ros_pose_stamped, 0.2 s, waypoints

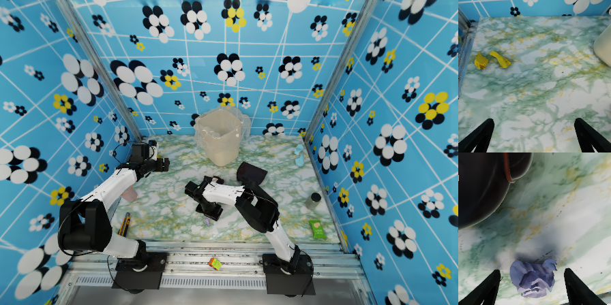R 202 32 20, -2 -2 -100, -43 -90 2, 74. L 415 301 161, 69 0 -73, 0 -100 0, 93. Camera -116 -71 874, 65 2 -76, 2 -100 -1
right_pose: {position: {x: 0.2023, y: 0.0321, z: 0.0198}, orientation: {x: 0.975, y: -0.220, z: -0.007, w: 0.011}}
right_gripper: {position: 0.0737}
left_pose: {position: {x: 0.4153, y: 0.3011, z: 0.1612}, orientation: {x: -0.929, y: 0.001, z: -0.370, w: 0.000}}
left_gripper: {position: 0.0928}

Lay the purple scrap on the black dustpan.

right_pose: {position: {x: 0.1990, y: 0.0285, z: 0.0073}, orientation: {x: 0.975, y: -0.220, z: -0.008, w: 0.011}}
right_gripper: {position: 0.0687}
left_gripper: {position: 0.0934}
